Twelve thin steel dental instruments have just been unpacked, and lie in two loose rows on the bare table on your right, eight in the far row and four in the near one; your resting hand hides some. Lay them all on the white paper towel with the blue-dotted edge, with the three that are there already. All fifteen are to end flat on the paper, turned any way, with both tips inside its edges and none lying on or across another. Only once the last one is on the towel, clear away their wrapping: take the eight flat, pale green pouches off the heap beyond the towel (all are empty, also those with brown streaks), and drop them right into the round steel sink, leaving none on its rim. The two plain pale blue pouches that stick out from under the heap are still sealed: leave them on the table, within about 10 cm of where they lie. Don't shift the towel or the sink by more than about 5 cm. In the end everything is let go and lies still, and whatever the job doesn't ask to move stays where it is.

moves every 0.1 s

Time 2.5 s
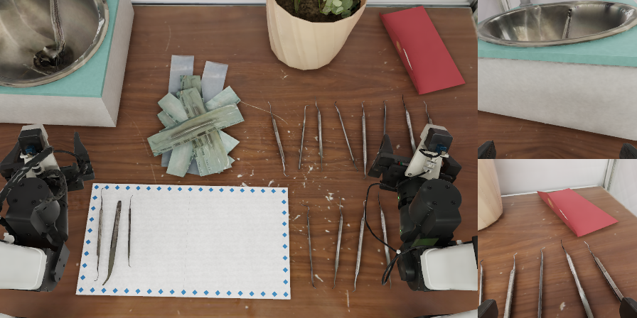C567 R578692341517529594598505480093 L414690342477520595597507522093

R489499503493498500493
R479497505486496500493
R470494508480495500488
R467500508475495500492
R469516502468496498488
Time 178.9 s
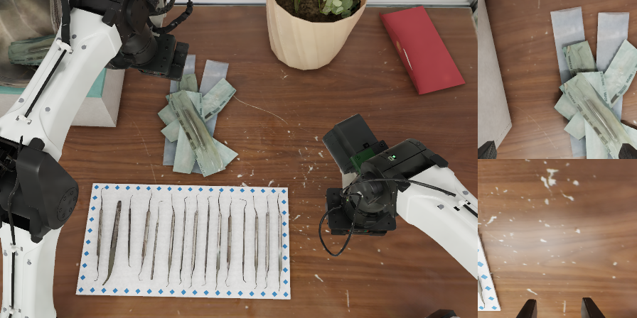C567 R545695303499600498600501496035 L463681371504596526599499485092

L521551483482477501500
L514541487486483502500
L513538486486485501500
L512534485487486501500
L514535486487487501500
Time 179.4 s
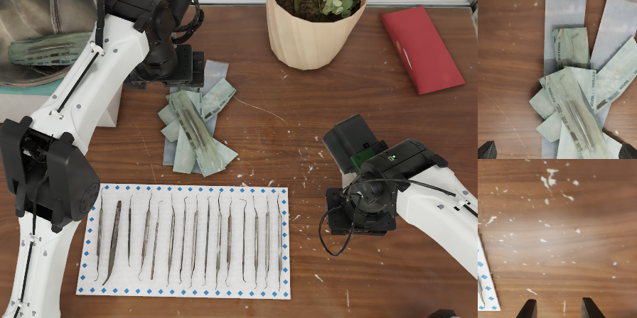C567 R545695303499600498600501496035 L469690368503599516600496505092

L511533487488490502500
L510531486489492502500
L507528487490492502500
L507527488490493502500
L507528489490494502500
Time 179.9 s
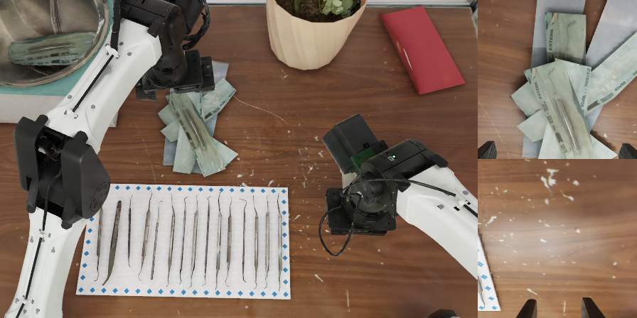C567 R545695303499600498600501496035 L472695367504599511599494515092

L507529489490495503500
L506528488490495503500
L505526488490496503500
L505525488491496503500
L503524488491497503500
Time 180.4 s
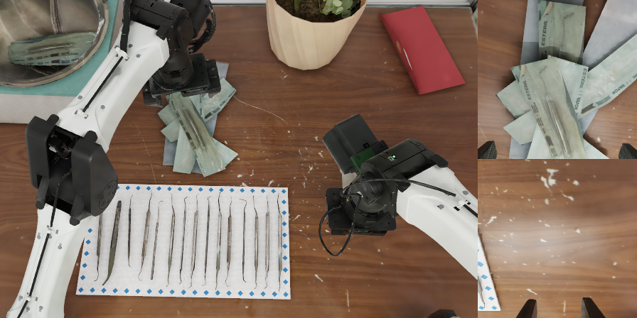C567 R545695303499600498600501496035 L475698366505600507598493521092

L501522488492498504500
L500521489492499504500
L499521490493500504500
L500521490493500504500
L499521490493500504500
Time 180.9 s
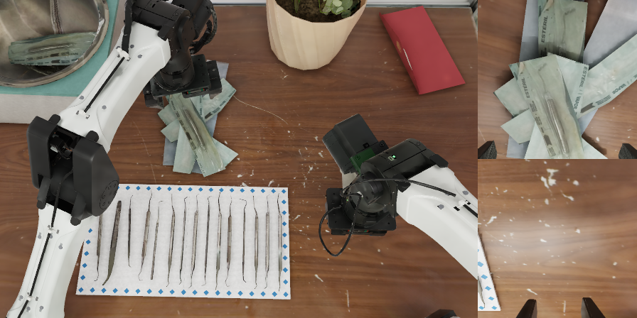C567 R545695303499600498600501496035 L475699365505600505597494522092

L499519491493500504500
L499513493495500503500
L499504497
L499496500
L500495501
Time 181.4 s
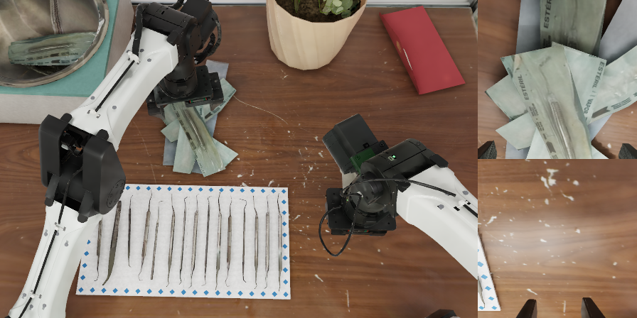C567 R545695303499600498600501496035 L475704363502600499597499522092

L500496502
L500497501
L500497501
L500497501
L500498501
L500498501
L500498501
L499498501
L499498501
L500498501
L500498501
L500498501
L500498501
L500498501
L500508498
L501517496
L501518496
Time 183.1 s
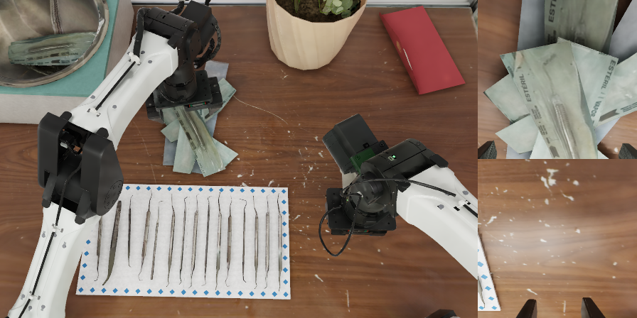C567 R545695303499600498600501496035 L474708361500600497598500522092

L503514501
L504510505503500498500
L503505504503500498500
L502505503
L501507501
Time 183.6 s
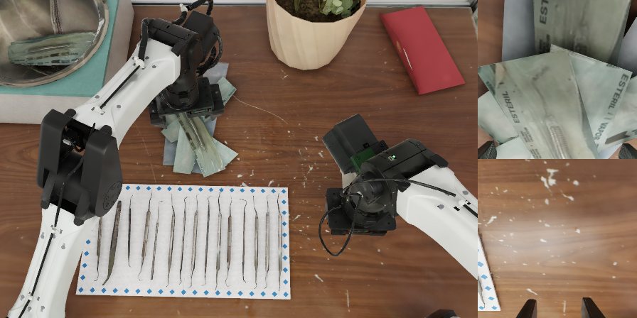C567 R545695303499600498600501496035 L475713361501600498598499522092

L501507501
L501507501
L501507501
L501510501
L501511501
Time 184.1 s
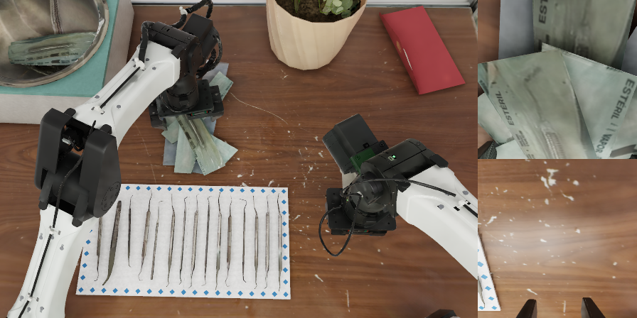C567 R545695303499600498600501496035 L475714361501600499598499522092

L501511501
L501511501
L501511500
L501511500
L500511500
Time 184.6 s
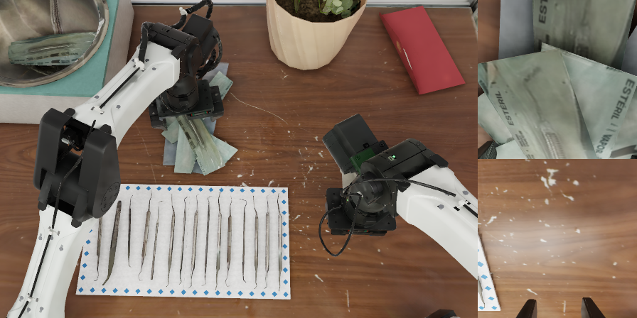C567 R545695303499600498600501496035 L475714361501600500598499522092

L500511499
L500510499
L500510499
L500510499
L500510499499500500460
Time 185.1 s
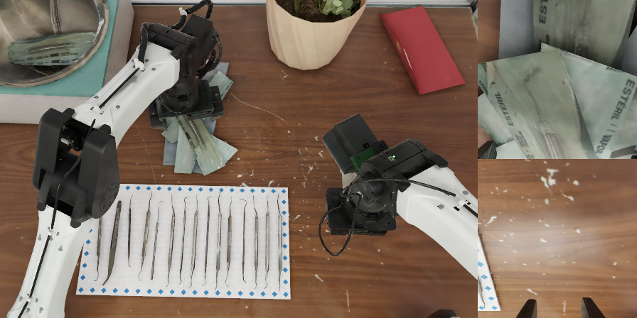C567 R545695303499600498600501496035 L474714361501600500598499522083

L500510499499500500460
L502510499498500499460
L503511498497500499460
L502513497497500499460
L501513497497500500460
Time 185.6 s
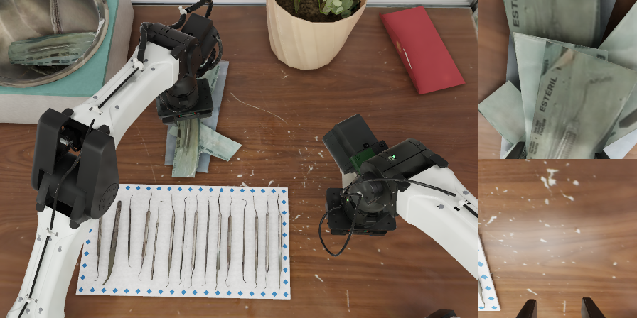C567 R545695303499600498600501496035 L475713362501600502598499522047

L501513497497500500460
L500512497497500500490
L500512497497500500490
L501512497497500500490
L501512497497500500490
L500512497497500500490
L500512497497500500490
L500512497497500500490
L501512497497500500490
L501499497497500500490
L500486497497500500490
L501476497498503501490
L500467497500506503490
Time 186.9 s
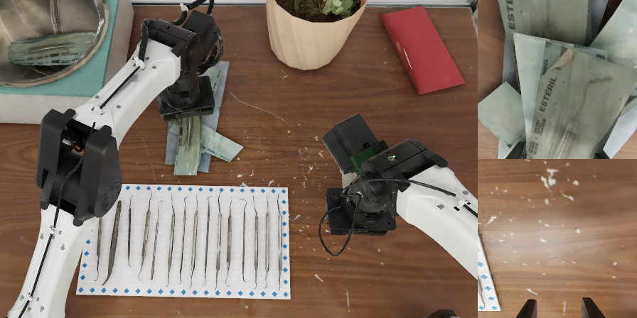C567 R545695303499600498600501496035 L476711363502600502598498522047

L498464495501513507490
L496465494502519511490
L493469492504523514490
L489470492506524516490
L487467493508525517490
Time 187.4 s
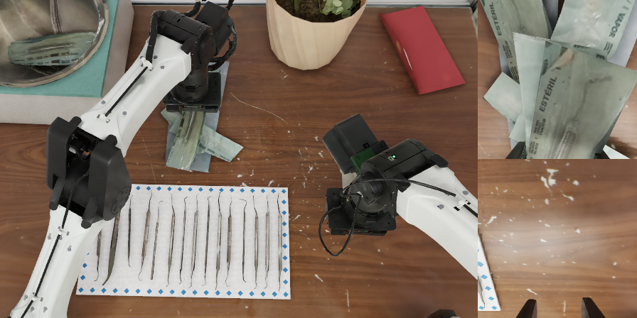C567 R545695303499600498600501496035 L478705362494600506600506501047

L487457497511525516490
L489445501514526514490
L491439505516526513490
L492440506516526513490
L492444506515525514490
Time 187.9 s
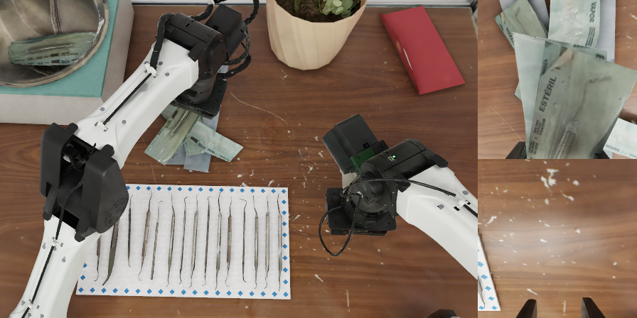C567 R545695303499600498600501496035 L477696361482596519594523473047

L491447505513525515490
L491447505512525516490
L490446505511525516490
L489445504511525517490
L488446505510525517490
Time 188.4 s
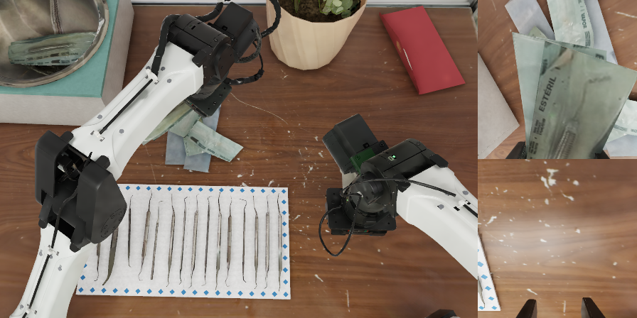C567 R545695303499600498600501496035 L477687362475591533577540450047

L487446505509525517490
L486449506507525517490
L486451506506525517490
L485452507507526517490
L485452508509526516490
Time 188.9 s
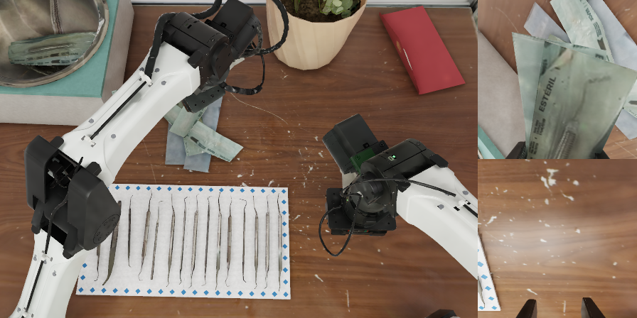C567 R545695303499600498600501496035 L474681364470586542550552430047

L479449514509526510490
L475445522510526504490
L469448530510525499490
L465455534509524496490
L468464534508523495490
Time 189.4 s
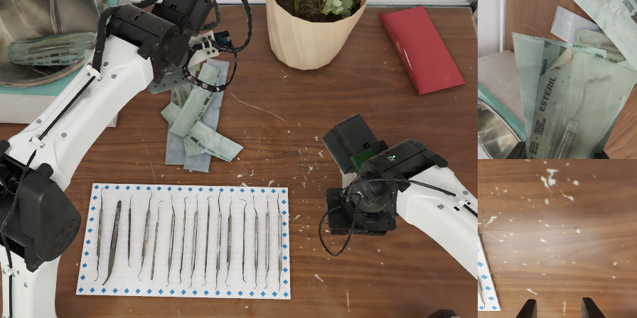C567 R545695303499600498600501496035 L463674372479583552527556422047

L473470533507523494490
L476473532507523494490
L476471531507523494490
L475471531507523494490
L476473531507523494490
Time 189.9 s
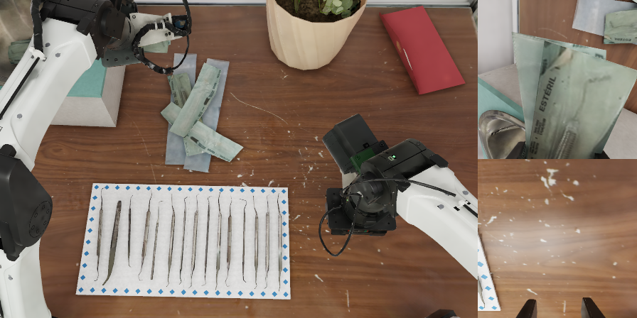C567 R545695303499600498600501496035 L449673383496584555514555417047

L476476531507523493490
L475483529506523493490
L472488523505517490490
L470488519505510487490
L469487513506505483490
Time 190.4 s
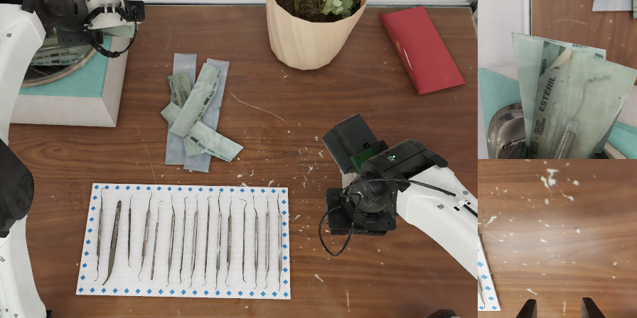C567 R545695303499600498600501496035 L434674393514582555509554416047

L469485512507502482490
L468487510507501481490
L467491509505500480490
L481492506504501485490
L483493505504500486490
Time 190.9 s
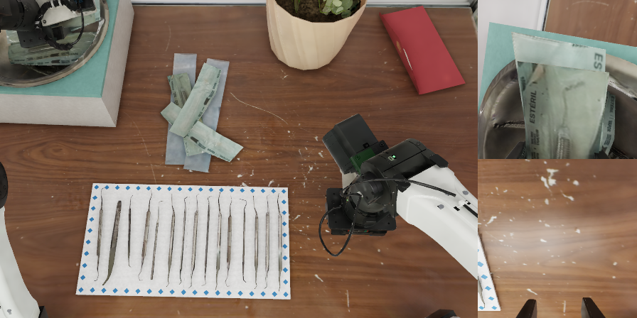C567 R545695303499600498600501496035 L419676396527577558523553418047

L486489505504500487490
L485488505505500486490
L486488504504500489490
L486487504504499491490
L490484504504500492490
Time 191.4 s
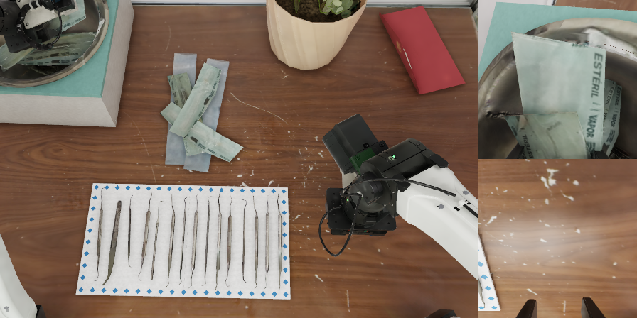C567 R545695303499600498600501496035 L413679397534574558531550419047

L492483505505500492490
L491482505505500493490
L490481504505499493490
L491480504505500494490
L491480504505500494490
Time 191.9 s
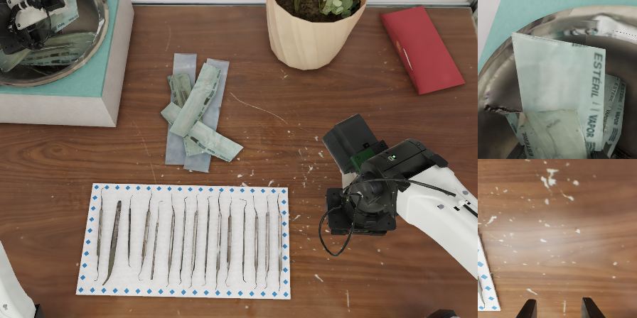C567 R545695303499600498600501496035 L410679398539571559535548419047

L490481504505499494490
L492482503504500496490
L494482502504500497490
L496483502504500498490
L497483500503500498490
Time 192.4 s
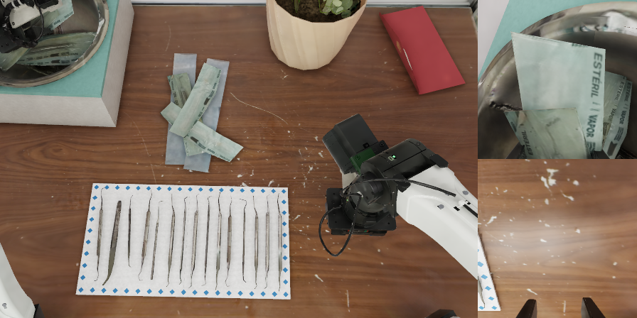C567 R545695303499600498600501496035 L409679398540569560537548420047

L497483500503500498490
L497483500503500498490
L498484500503500499490
L499487500
L501491499
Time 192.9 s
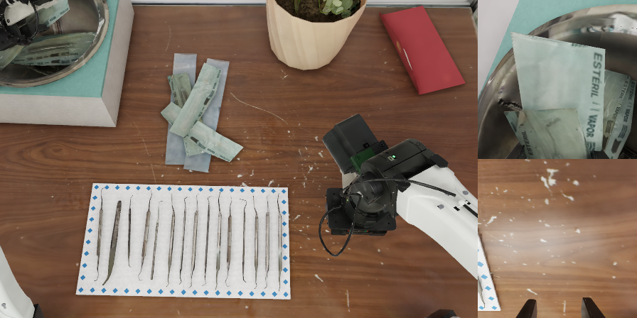C567 R545695303499600498600501496035 L408677399541568561538549421047

L502492499
L501493499
L501494500
L500494500
L500494500
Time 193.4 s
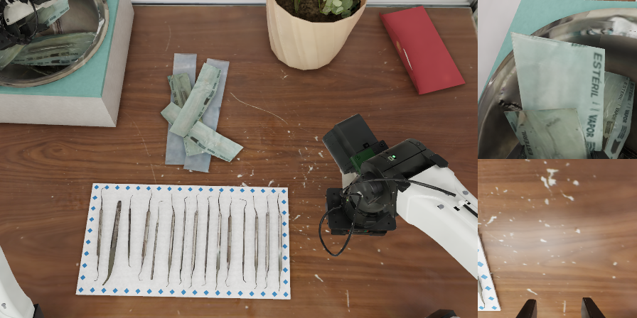C567 R545695303499600498600501496035 L408676399542567561538548421047

L500494500
L500495500
L500495500
L500496500
L501496500
L500497500
hold
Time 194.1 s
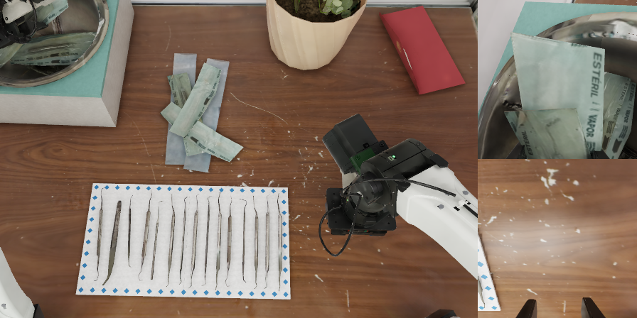C567 R545695303499600498600501496035 L408675399541567562537549421047

hold
hold
hold
L500501500500500500533
L500501500500500500533
L500501500500500500528
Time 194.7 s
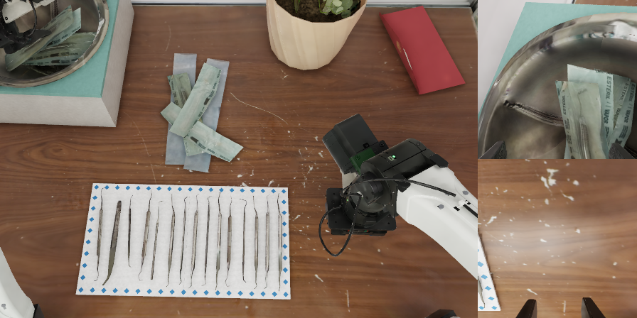C567 R545695303499600498600501496035 L408675399541567562537549421078

hold
hold
hold
hold
L511499495497497500500
L523496490493493501500
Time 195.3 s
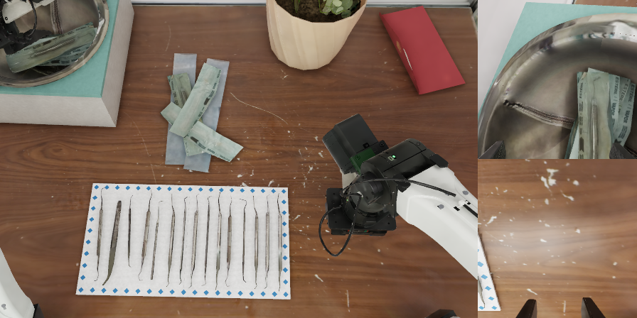C567 R545695303499600498600501496035 L408674398541567562539548421078

L532494484490490501500
L539492483489488502500
L538496481486486502506
L533501480484484502507
L530506479483483502506
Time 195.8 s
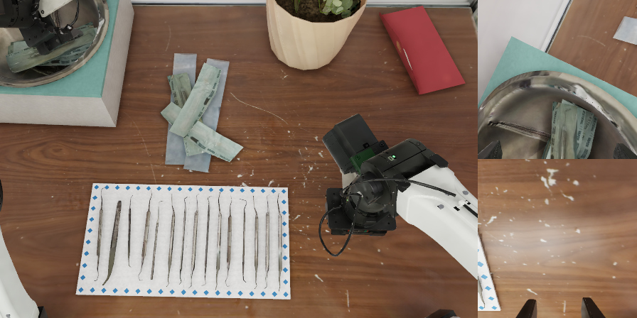C567 R545695303499600498600501496035 L426668392534574558546541421085

L529508478482482503500
L530508477482481503500
L530507477483481503500
L529506478484481504505
L528507478484480504505
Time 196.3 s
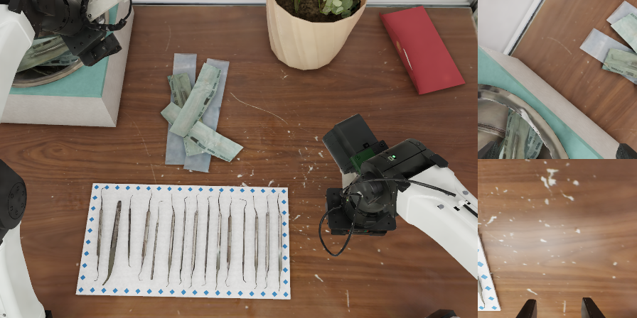C567 R545695303499600498600501496035 L442669384524584548558527423089

L527512479484480504505
L527521479483480504500
L526534480482480504500
L525544481481480505500
L524550483481480505500
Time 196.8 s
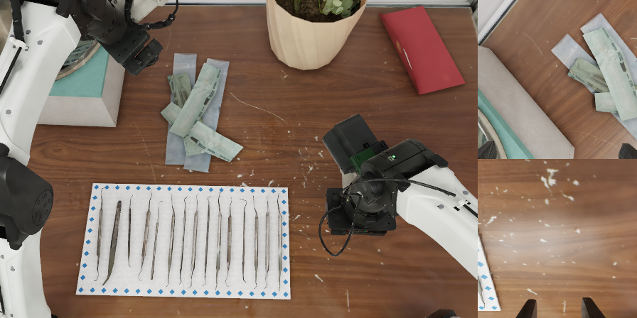C567 R545695303499600498600501496035 L457670377516591539571517432092

L523550484482481505500
L521549485484481504500
L519550486485482504500
L518551487485483504500
L518555487483483505500
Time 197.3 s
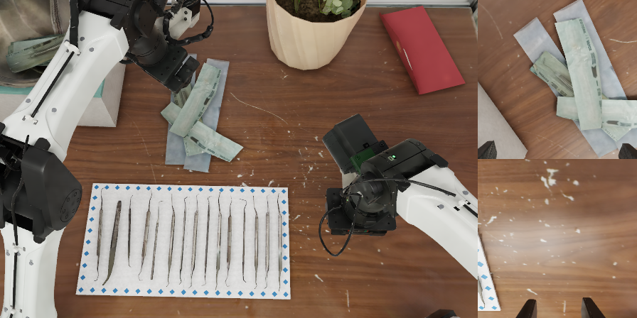C567 R545695303499600498600501496035 L469682371511596527583506444092

L510545490486487506500
L508542490488489506500
L506537489489490506500
L507536490489490506500
L505534492490493506500
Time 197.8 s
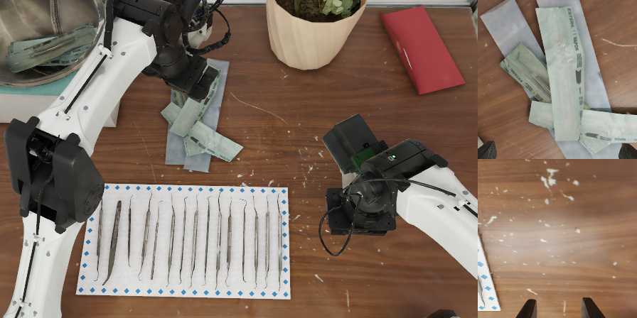C567 R545695303499600498600501496035 L475691369509598519589501454092

L503534491490494506500
L501531490491494506500
L501530491492495505500
L502530491492496505500
L502530492492497505500
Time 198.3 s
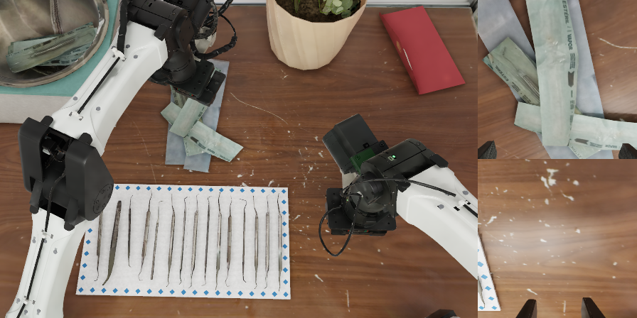C567 R545695303499600498600501496035 L477695368508599515591499459092

L501531492492497506500
L502531492492497505500
L502529491492497505500
L500525492493498505500
L499523493493499505500
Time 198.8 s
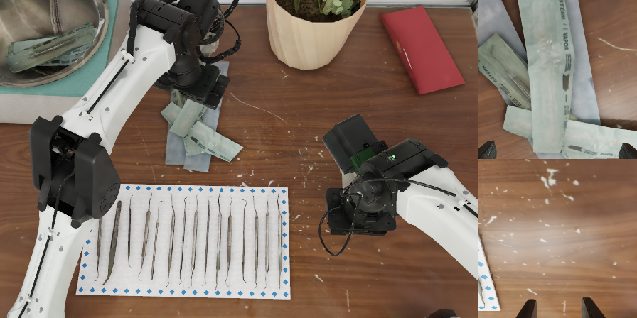C567 R545695303499600498600501496035 L479698367507599512592498462092

L497522493494499505500
L497522493494500505500
L497522492494500505500
L497522492494500505500
L497521493494500505500
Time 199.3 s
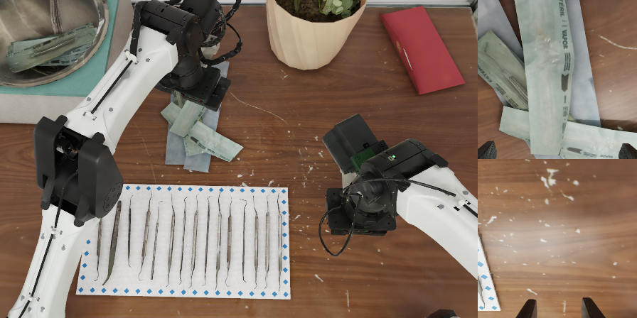C567 R545695303499600498600501496035 L479701367506599510593498462092

L497515494496500504500
L497506497498500502500
L498497501
L498496501
L498496501
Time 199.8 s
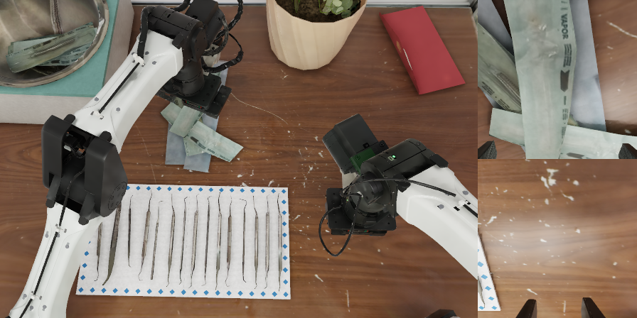C567 R545695303499600498600501496035 L479704365503600506592499462092

L498496502
L499496502
L499496501
L500496501
L500496501
L500496501
L500496501
L501496501
L501497501
L500497501
L500497501
L501497501
L501497500
L497507500498500501500
L495515500496500502500
L495518500495500503500
L494526499494500503500
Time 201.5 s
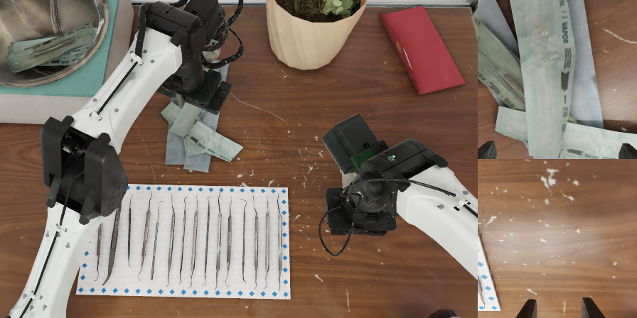C567 R545695303499600498600501496035 L479702366504600508592499462092

L493537496492500504500
L492537494492500504500
L492538495493500504500
L493537497494500503500
L494535499495500503500
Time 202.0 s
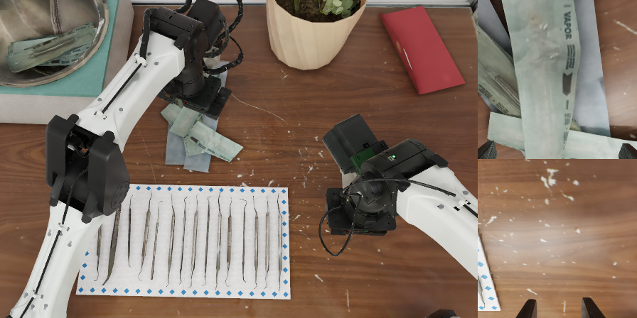C567 R545695303499600498600501496035 L479707365502600504593500462092

L495533500496500502500
L495534499496500502500
L494536498496500502500
L495531499496500502500
L496523501
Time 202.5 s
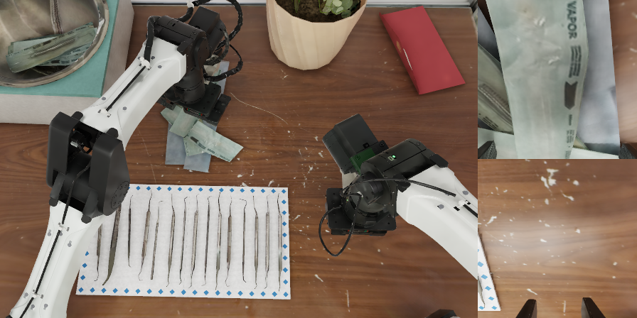C567 R545695303499600498600501496035 L478712364501600503593500462092

L496519502
L496519501
L496519501
L496519501
L496518500
L497514499
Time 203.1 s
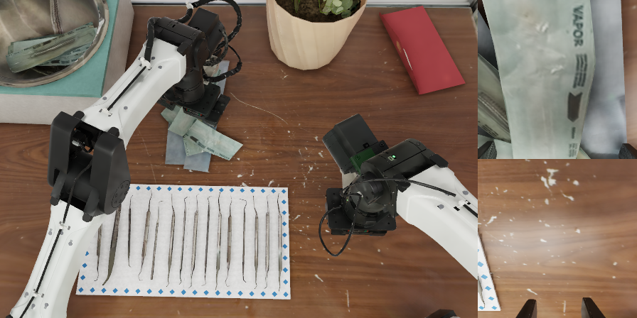C567 R545695303499600498600501496035 L478714365501600503593500462092

L498511499
L498511499
L498511499
L498511499
L498511499
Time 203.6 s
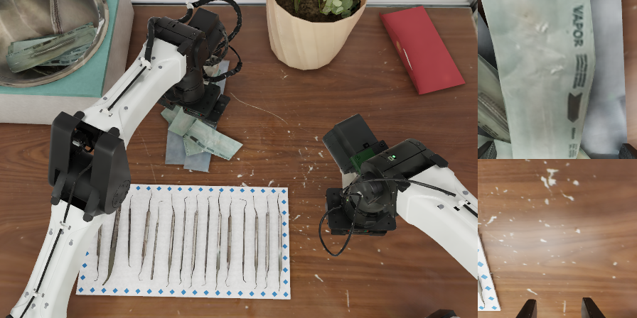C567 R545695303499600498600501496035 L478714365501600503593500462092

L498510499499500500460
L498511499498500501460
L501510496498500500460
L503511493496501500460
L502512491496501500460
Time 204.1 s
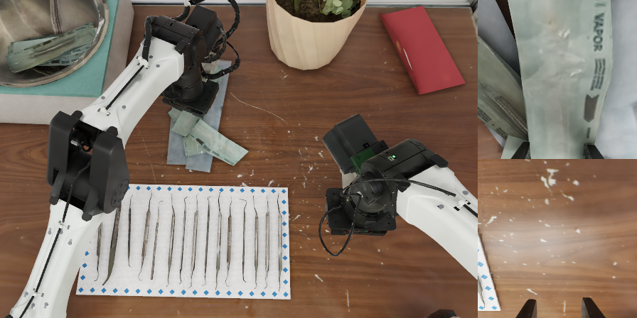C567 R545695303499600498600501496035 L477713367501600505593501463041

L500512491496501501461
L500512491496501501461
L500512491496501501461
L500512491496501501490
L500512491496501501490
L500512491496501501490
L500512491496501501490
L500512491496501501490
L500512491496501501490
L500512491495501501490
L500512491495501501490
L500511491496501501490
L500499491496501501490
L500486491496501501490
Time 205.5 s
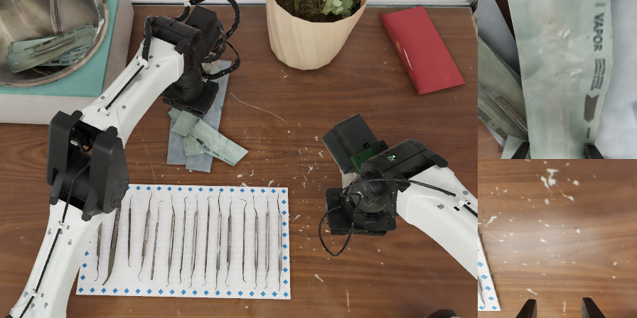C567 R545695303499600498600501496035 L477713367501600505593501462041

L500476492498504502490
L500466492501507502490
L500461491504513504490
L500459492507518505490
L500450495511522506490
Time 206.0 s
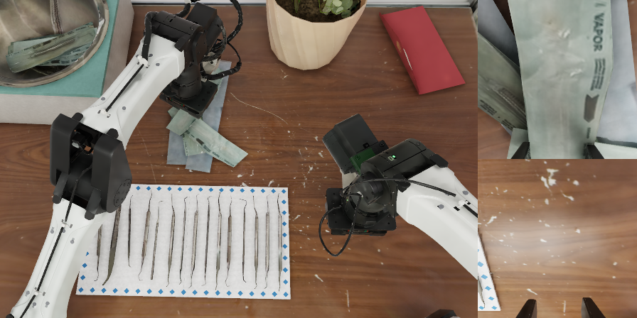C567 R545695303499600498600501496035 L475711366497600503588504452041

L503441497514525506490
L506437501517526505490
L506438502517526505490
L504442502517526506490
L503444502516526506490
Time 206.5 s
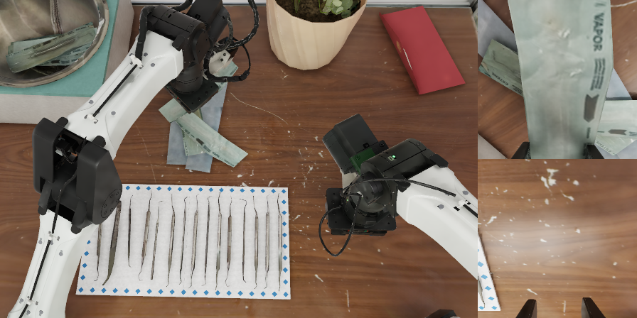C567 R545695303499600498600501496035 L476698365493598518569518430041

L503444502516526507490
L503442502515526507490
L502443502514526507490
L501444501513526508490
L499446501513527508490
